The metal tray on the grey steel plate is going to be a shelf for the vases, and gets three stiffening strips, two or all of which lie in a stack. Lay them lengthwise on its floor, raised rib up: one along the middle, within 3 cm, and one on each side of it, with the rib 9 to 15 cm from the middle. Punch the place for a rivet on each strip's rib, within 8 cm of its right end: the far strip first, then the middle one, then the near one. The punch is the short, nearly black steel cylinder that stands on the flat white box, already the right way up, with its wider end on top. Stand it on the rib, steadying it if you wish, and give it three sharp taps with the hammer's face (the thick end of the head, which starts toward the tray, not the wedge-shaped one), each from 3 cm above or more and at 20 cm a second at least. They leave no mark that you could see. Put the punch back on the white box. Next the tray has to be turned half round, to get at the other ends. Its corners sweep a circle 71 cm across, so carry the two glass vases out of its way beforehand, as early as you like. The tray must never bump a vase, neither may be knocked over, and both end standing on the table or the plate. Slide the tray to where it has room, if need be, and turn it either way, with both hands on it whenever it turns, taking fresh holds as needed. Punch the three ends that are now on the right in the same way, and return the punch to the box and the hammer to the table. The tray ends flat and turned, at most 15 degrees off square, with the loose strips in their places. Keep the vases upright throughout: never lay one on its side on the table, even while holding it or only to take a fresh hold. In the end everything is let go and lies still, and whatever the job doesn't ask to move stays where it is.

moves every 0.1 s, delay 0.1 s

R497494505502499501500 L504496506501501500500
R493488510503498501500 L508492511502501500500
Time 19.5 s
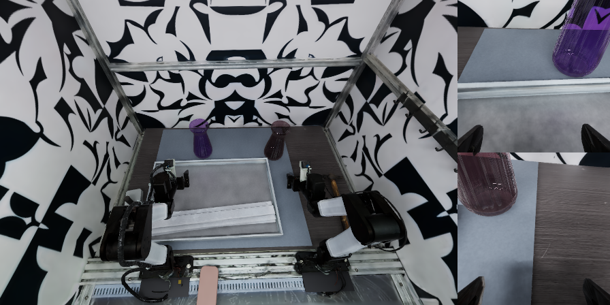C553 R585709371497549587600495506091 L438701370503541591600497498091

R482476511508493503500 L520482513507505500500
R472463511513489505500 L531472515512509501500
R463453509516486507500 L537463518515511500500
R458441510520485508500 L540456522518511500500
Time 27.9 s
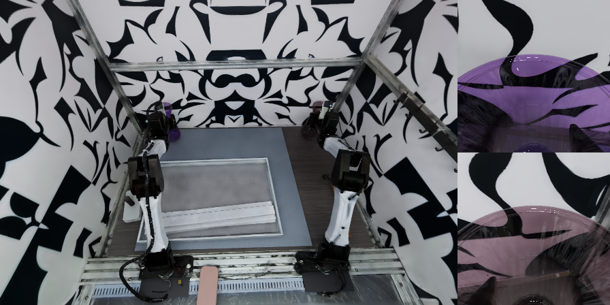C553 R621680449515525596599500484069 L415679444486525596599501514068

R505494500504501499490 L495499500504499500490
R505494500504501500490 L495499499503499500490
R505495500503501500490 L495499499
R505495500503501500490 L496499499
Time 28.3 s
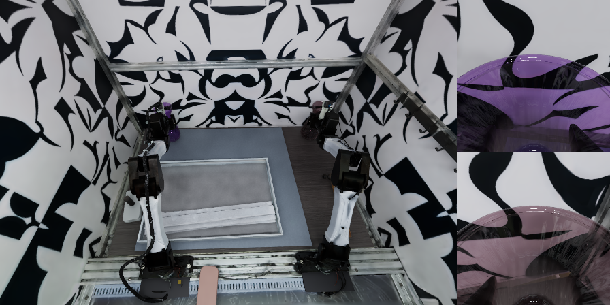C553 R621680449516524596599500484069 L415679444486523596599501514068

R504495500 L497499500
R503494500 L498499500
R502494500
R501495500
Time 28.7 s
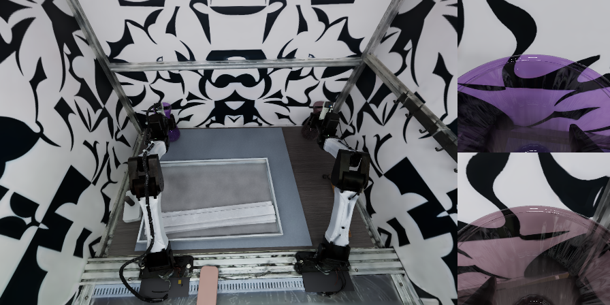C553 R622680449516523596599500484069 L414679444486522597599500515068

R500495500
R500495500
R500495500
R500495501
R500495501
R500495500
R500495500
R500496501
R500496501
R500495500501500499523 L500499500500500500524
R500496500501500499523 L499499500500500500524
R500497500500500500518 L500499500500500500520
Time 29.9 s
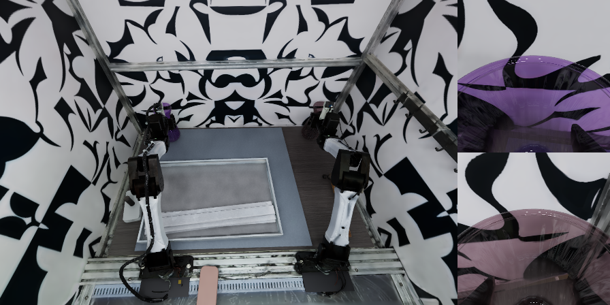C553 R622678449517520597599500483081 L413679444485522596599500515081

R499507499496499501500 L503499500
R498512498494499501500 L506500501
R498512498494499501500 L507500501
R496512491494499501500 L507499494
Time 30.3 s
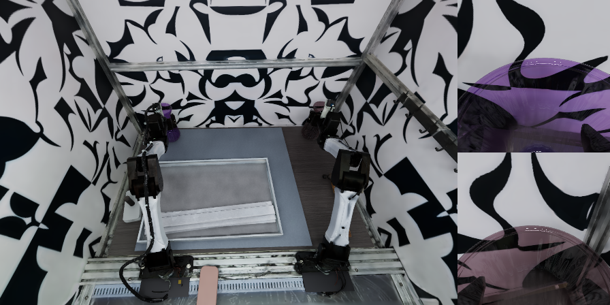C553 R623676449517516597598500483090 L412679444484522596599500516090

R495510485495499501500 L507499487
R492508466496499501500 L508500468
R490504451 L511492452
R488497444498499500500 L512477443503503502500
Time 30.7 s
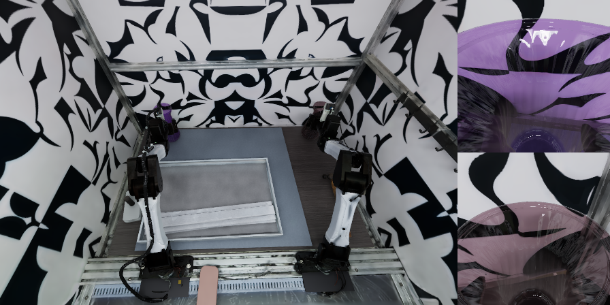C553 R622681443517523596598500483090 L413686438485526595599500516091

R489489446500499500500 L513472443503505503500
R494493448494497501461 L519476443499513507473
R497503448486496503461 L528486440494521510473
R503520440478495505481 L535497436490524511486
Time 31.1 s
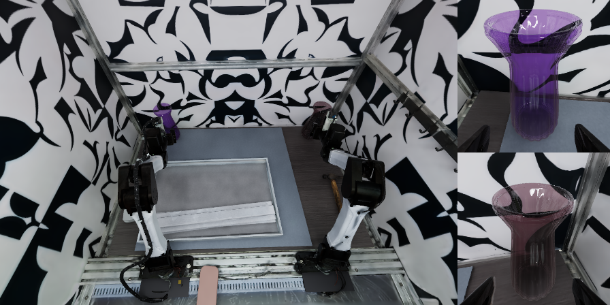C553 R619677425517526595598501483062 L418683419489529595599504510071

R503537430471494506500 L539508432487525511500
R502553422468493507500 L545517430485525510500
R500560419467492508500 L548523429484525510500
R499562417467491508500 L550526428483526510500
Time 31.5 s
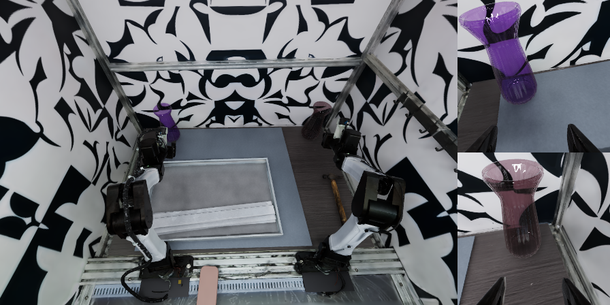C553 R624678405515544589599501483052 L427682399505537593598515489064

R497560417468491508500 L552528428482527510500
R496558416469490509500 L554529428480529510500
R494557414470490509500 L555531428478530510500
R493556413469490510500 L553534428476531511500
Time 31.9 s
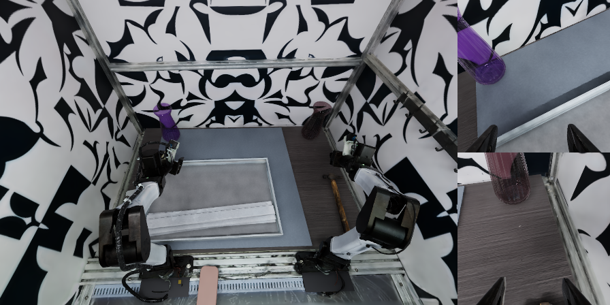C553 R629689382510565576599502485052 L440685379520550584590524464064

R491555412469490511500 L551537427475532511500
R488550420471489511500 L548539424473532512500
R484547426473489512500 L547539422472533512500
R480539442478490511500 L547537417471534513500
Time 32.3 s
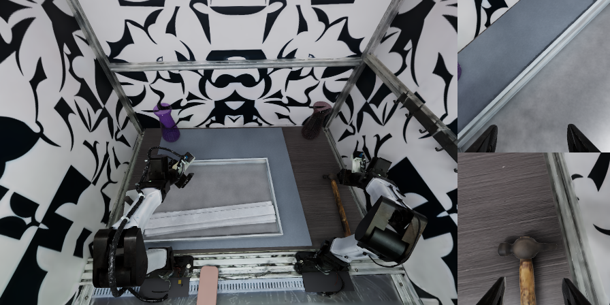C553 R634697362507579561599502486052 L453689365533564569574528439064

R477533455483491511500 L546532415471535514500
R476525469488492510500 L544527414473534515500
R478520477491494510500 L539523414474532516500
R479517483493495509500 L529521421476526516500
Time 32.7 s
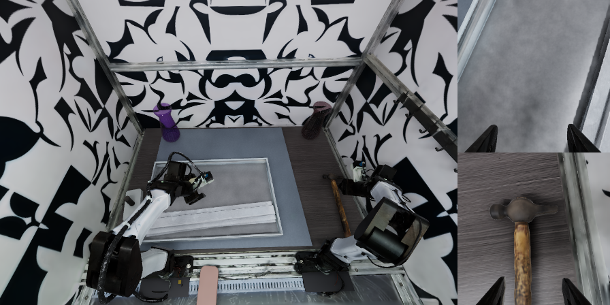C553 R634703350502587550599503490052 L469697344542582539543520412064

R480516485493496509500 L520519429478521515500
R480516486494497509500 L509515446482514512500
R480516486494497509500 L502513457485509510500
R483514488495497508500 L495511470488504507500
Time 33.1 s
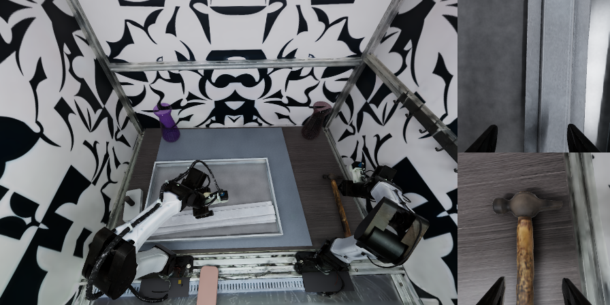C553 R633704349499588547600505492052 L482701325538591514513509401064

R488510492496498506500 L493508478490501506500
R493505496498499503500 L492507482491500505500
R497504498 L493506483491500504500
R498504499 L493506483491500504500
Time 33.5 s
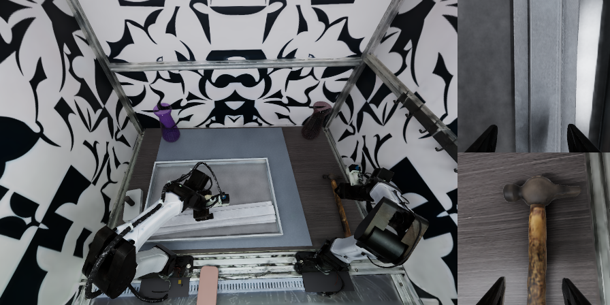C553 R629706346494589545599510494052 L481702323536593511511507401064

R500502500 L494506484491500504500
L495505485493500503500
L496503489494500502500
L497501492496500501500
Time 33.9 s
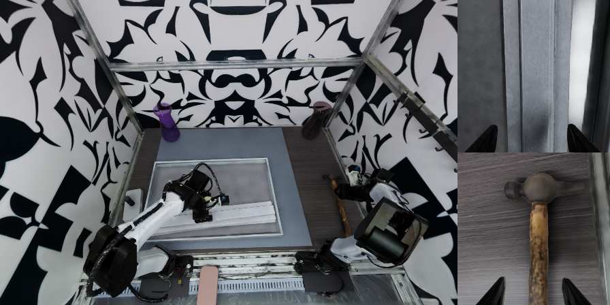C553 R629707346493589544599511494052 L480703320533594506511503401064

L498500495
L500500498
hold
L502499501
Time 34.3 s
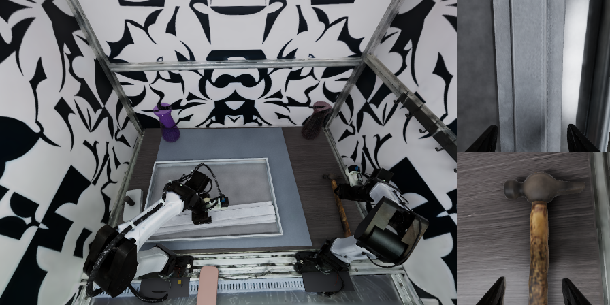C553 R629707346493590544599511493052 L479704318532595503511500401064

L502499501
L502499501
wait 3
L501505501
L501511502
L500516502
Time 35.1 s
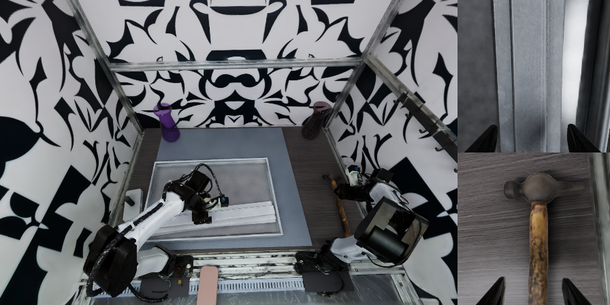C553 R629707346493589544599511494052 L480704319533594504511500401064

L499520500
L498521498
L498518498
L499516499
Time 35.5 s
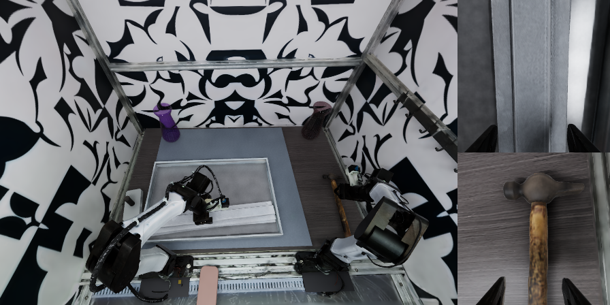C553 R629707346493589544599511494052 L480708319533594503511500401064

L498513499
L498513498
L498514498
L497514497
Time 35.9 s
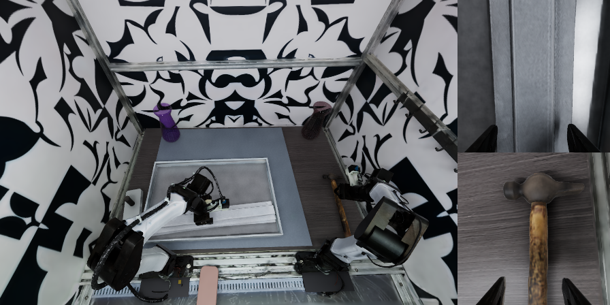C553 R629707346493589544599511494052 L481710320533594504511501401064

L497511497
L497508497
L497507497
L497507496
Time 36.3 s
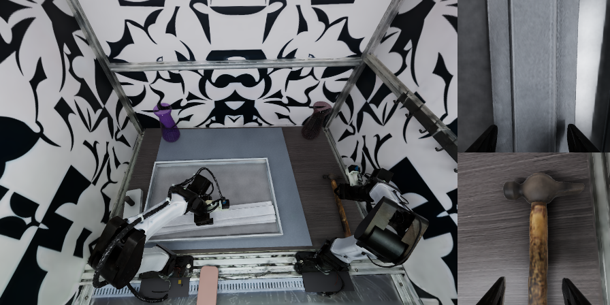C553 R629707346493589544599511494052 L481712320533594504510501401064

L497507496
L497506496
L498503498
L499502499
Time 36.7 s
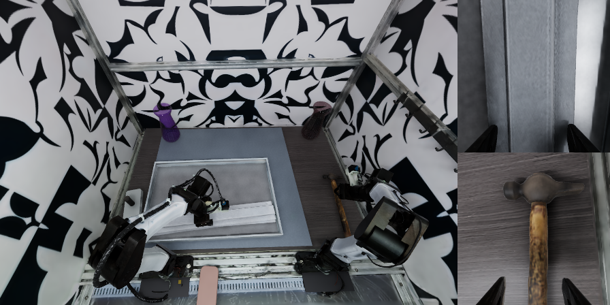C553 R629707346493589544599511494052 L480713319533594503510500401064

hold
hold
L499500500500500500466
L499500500500500500466
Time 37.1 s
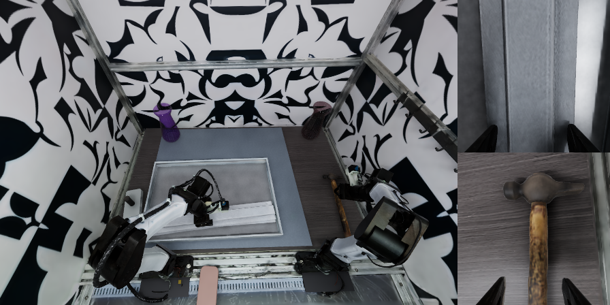C553 R629707346493589544599511494052 L480713319533594504511500401064

L499500500500500500482
L500500499500500500488
L500500499500500500488
L500500499500500500488
L500499499
L500497499
L500495499
L500492499
L500491499
L500490500
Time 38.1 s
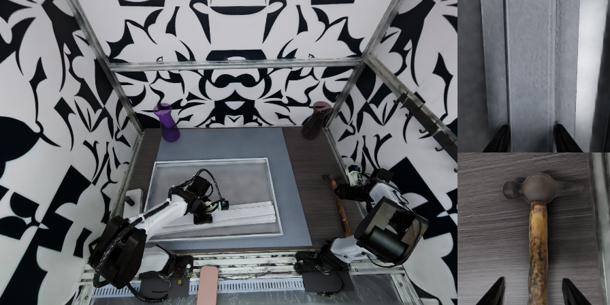C553 R629707346494589544599510493052 L480713319533594504511500401042

L501491501
L501491503
L502491503
L502491504
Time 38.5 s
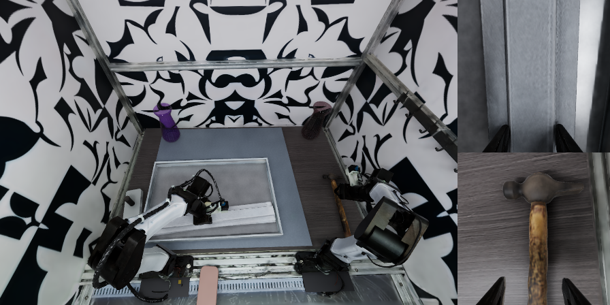C553 R629707346494589544599510493052 L480713318533595503511499401042

L502491504
L503492505
L502495504
L502498503
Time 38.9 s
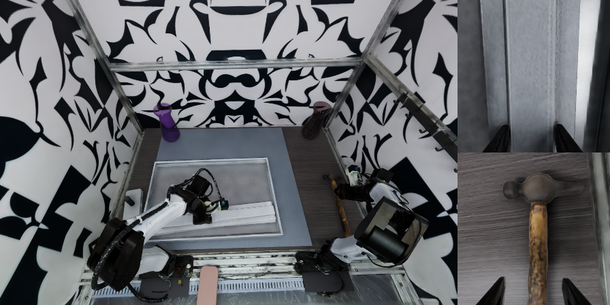C553 R629707346494589544599510493052 L480711318533594503511499401042

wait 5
L500500507
L500500512
L499500526501501500490
L498502536
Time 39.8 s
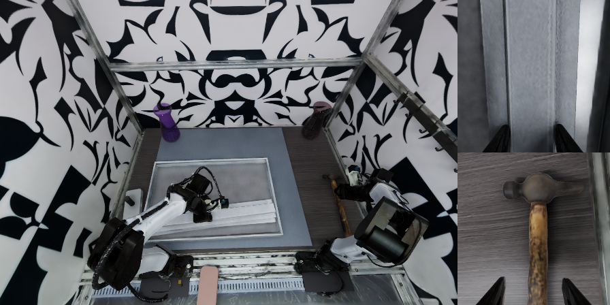C553 R629707346494589544599510493052 L480710321533594504511500401042

L498503544500503500490
L499503547500504500490
L499502547499505499490
L499503545498505499490
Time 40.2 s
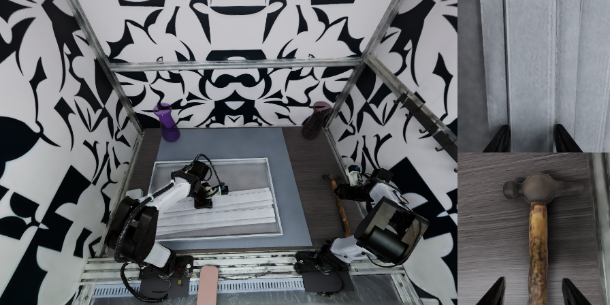C553 R629707346494589544599510493052 L479710337532595506512502401042

L498504542497505499490
L498505539496505500490
L497505537496505500490
L497505537495505500490
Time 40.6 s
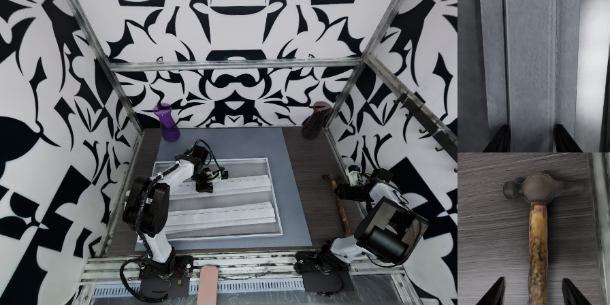C553 R629707346494589544599510493052 L479710355532595507509504400042

L497506534495504499490
L497507532494504499490
L497511521494504499490
L497514512494503499490
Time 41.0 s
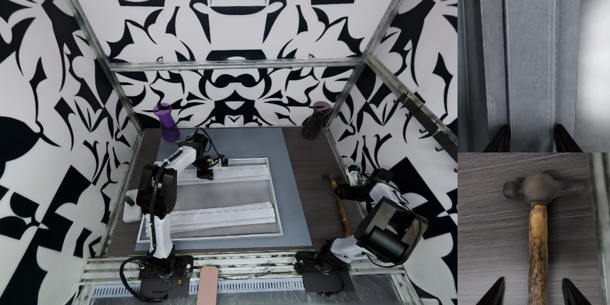C553 R629707346494589544599510493052 L479710371532594508506506400042

L498519500493503499490
L499521495493502499490
L500521493494502499490
L500518494495501499490
